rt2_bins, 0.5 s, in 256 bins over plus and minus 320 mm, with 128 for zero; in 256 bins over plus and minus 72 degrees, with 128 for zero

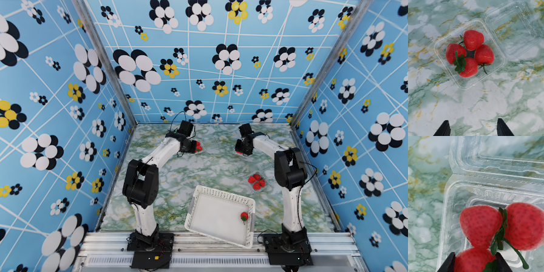R 491 -158 34, 36 8 -93, -28 -94 -19, 37. L 435 148 128, 43 -16 -89, -18 -98 9, 46. Camera -108 68 900, 64 0 -77, 1 -100 0

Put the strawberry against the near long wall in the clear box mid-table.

0 128 128 128 128 127 128 111 128 128 128 128 128 128 131
